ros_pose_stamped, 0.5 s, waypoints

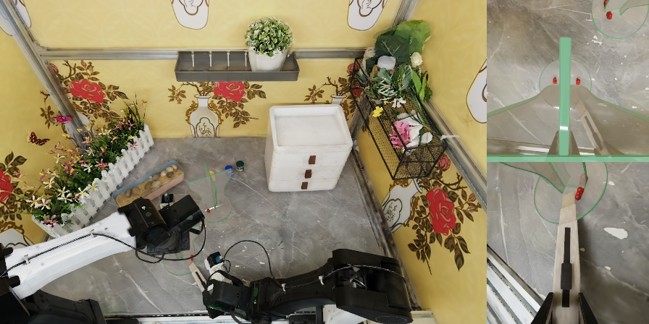R 95 14 45, 36 56 -75, 47 -80 -38, 25. L 194 107 160, 30 4 -95, 11 -99 -1, 5. Camera -138 -71 894, 64 -2 -76, -2 -100 1
right_pose: {position: {x: 0.0946, y: 0.0145, z: 0.0453}, orientation: {x: -0.916, y: -0.187, z: -0.246, w: 0.256}}
right_gripper: {position: 0.0247}
left_pose: {position: {x: 0.1944, y: 0.1066, z: 0.1599}, orientation: {x: -0.986, y: -0.052, z: -0.155, w: 0.012}}
left_gripper: {position: 0.0046}

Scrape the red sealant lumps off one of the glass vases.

right_pose: {position: {x: 0.1039, y: -0.0152, z: 0.0394}, orientation: {x: -0.917, y: -0.184, z: -0.247, w: 0.252}}
right_gripper: {position: 0.0000}
left_pose: {position: {x: 0.1939, y: 0.1051, z: 0.1578}, orientation: {x: -0.987, y: -0.053, z: -0.153, w: 0.015}}
left_gripper: {position: 0.0000}
